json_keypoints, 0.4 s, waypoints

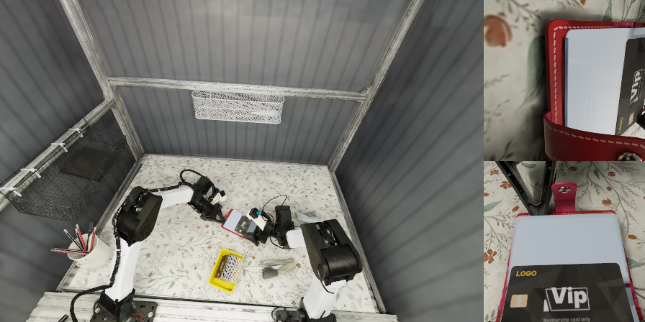R 326 -108 25, 34 79 -51, 91 -40 -2, 84. L 349 16 16, -18 -69 -70, -27 -65 71, 0. Camera -78 -69 843, 70 1 -71, 5 -100 3
{"right": {"points": [285.1, -202.5, 86.9, 278.0, -86.7, 26.3, 373.6, -128.9, 24.5]}, "left": {"points": [371.4, 99.4, 99.6, 346.8, 9.8, 23.0, 352.2, 22.8, 8.7]}}

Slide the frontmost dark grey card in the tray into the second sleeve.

{"right": {"points": [290.2, -194.2, 88.1, 284.5, -79.0, 27.3, 377.7, -120.4, 25.6]}, "left": {"points": [371.2, 99.2, 97.6, 346.0, 11.5, 19.0, 351.3, 24.7, 5.0]}}
